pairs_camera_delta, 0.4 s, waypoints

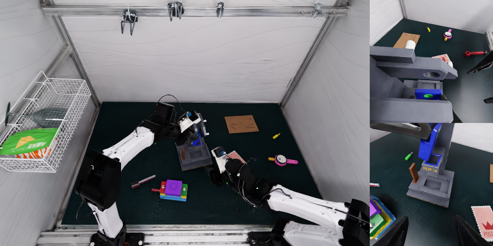R 120 179 814, -45 -22 86, 85 -39 35, 64. L 43 51 840, 82 17 54, 27 72 -64, 38. Camera 877, 1 -64 -77

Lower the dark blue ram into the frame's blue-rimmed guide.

R: rotation rx=-0.1 ry=-0.1 rz=+0.0 grip=+1 | L: position x=+8 y=-1 z=+3 rotation rx=+1.1 ry=+1.1 rz=+0.2 grip=-14
